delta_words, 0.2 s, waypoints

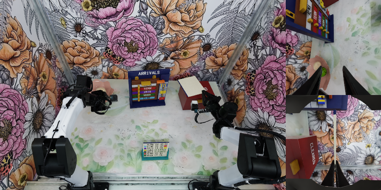R 350 648 576, -29 -4 95, -1 -100 -5, 3. L -175 671 513, 47 76 45, 8 47 -88, 46. Camera 887, 1 76 65, 100 -2 0

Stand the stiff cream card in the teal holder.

R left 77 near 16 tipnear 2 ccw 25 close 3 L right 72 up 34 away 13 tipaway 20 cw 16 tipright 8 close 1
